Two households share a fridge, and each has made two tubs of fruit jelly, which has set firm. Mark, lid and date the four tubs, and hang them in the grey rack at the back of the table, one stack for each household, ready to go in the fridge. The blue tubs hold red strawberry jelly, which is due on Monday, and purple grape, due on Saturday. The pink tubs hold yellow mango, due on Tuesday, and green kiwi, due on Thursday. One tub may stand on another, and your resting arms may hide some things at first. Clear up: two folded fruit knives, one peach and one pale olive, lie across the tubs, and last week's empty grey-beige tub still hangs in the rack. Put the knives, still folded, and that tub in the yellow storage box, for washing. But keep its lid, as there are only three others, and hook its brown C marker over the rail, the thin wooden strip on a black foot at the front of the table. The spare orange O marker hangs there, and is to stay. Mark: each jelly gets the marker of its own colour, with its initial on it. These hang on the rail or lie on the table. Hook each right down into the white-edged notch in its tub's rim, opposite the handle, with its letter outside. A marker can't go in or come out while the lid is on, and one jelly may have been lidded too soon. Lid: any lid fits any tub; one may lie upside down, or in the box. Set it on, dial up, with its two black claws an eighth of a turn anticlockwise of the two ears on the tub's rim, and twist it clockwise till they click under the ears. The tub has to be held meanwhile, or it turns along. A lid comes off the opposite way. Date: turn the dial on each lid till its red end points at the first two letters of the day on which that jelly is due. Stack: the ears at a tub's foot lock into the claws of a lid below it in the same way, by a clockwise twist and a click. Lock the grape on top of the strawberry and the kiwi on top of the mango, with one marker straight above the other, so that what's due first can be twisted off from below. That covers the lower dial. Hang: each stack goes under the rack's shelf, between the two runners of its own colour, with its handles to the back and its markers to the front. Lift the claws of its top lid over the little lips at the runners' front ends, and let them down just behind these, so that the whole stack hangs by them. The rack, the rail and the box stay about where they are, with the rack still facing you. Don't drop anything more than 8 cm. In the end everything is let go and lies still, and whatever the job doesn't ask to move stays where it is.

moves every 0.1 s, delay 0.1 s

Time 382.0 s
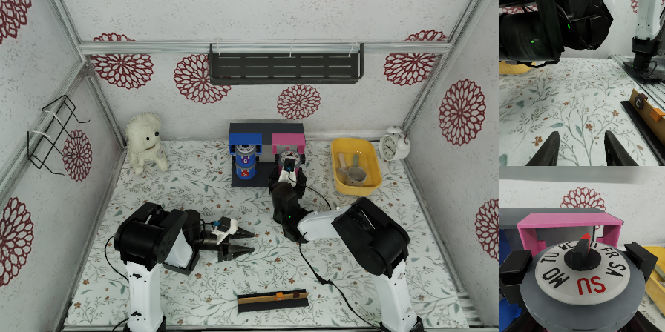C550 R535693400517509598599500483068 L505707342600506500500499400041

R500504500
hold
hold
hold
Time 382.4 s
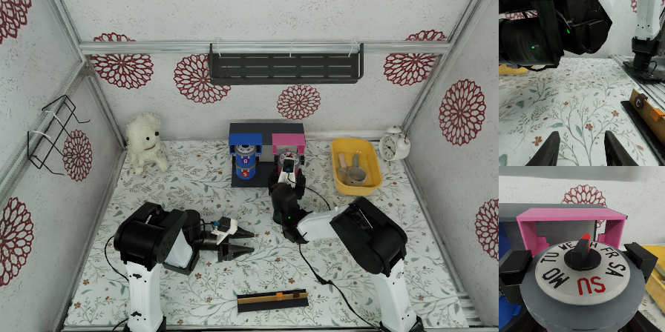C550 R534694400516509598599500484068 L505707342600506500500499400041

R501502499
R501502499
R501502499
R501502499
R501502499
R501502499
R501502499
R501503502
R501503505
R501503508
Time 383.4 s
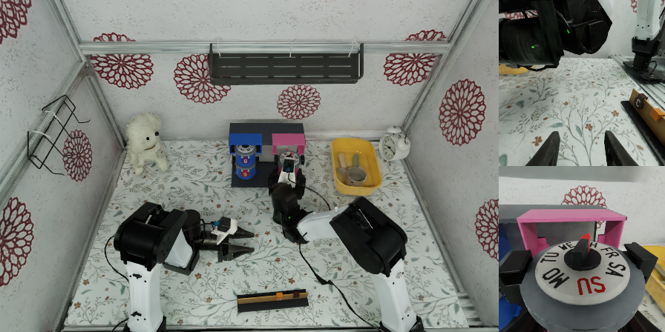C550 R535694400516509598599500484068 L505707342600506500500499400041

R500501509
R498496510
R495492511
R494490509
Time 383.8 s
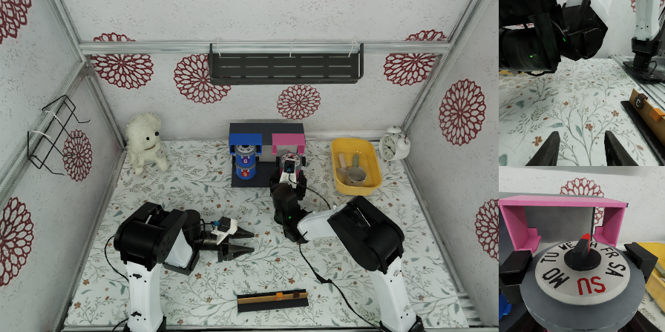C550 R536697401518510598598498482068 L505707342600506500500499400041

R494491507
R496493505
R496494504
R496494504
R496494504
R496495504
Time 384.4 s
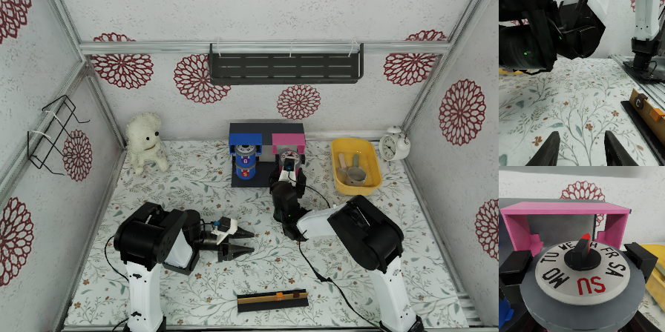C550 R535696402517509598599500483068 L505707342600506500500499400041

R498497503
hold
R500502500
hold
